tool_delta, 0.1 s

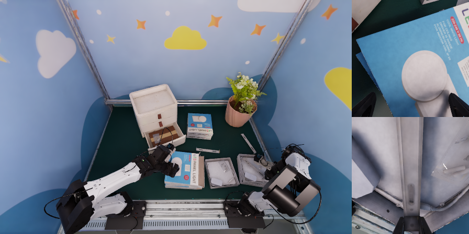R 522 819 268, -2 100 -1, 77 2 63, 18. L -18 785 318, 48 81 33, 81 -26 -53, 92. Camera 897, 1 76 65, 100 -1 0

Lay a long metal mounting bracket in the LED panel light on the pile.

R501506510498500501482 L475486506506490500501
